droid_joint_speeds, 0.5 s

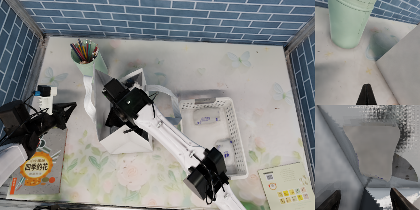R joints 50 148 144 -77 -15 61, 315 128 81, -9 30 -95, -21 -94 -27, 74. L joints 20 91 38 11 45 8, 381 315 104, 72 -50 -48, -35 -86 37, 0. Camera 147 -1 796, 34 1 -94, 6 -100 1

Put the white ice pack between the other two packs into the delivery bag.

[0.00, -0.07, 0.06, -0.03, 0.00, -0.03, 0.19, 0.00, 0.00, 0.00, 0.00, 0.00, 0.00, 1.00]
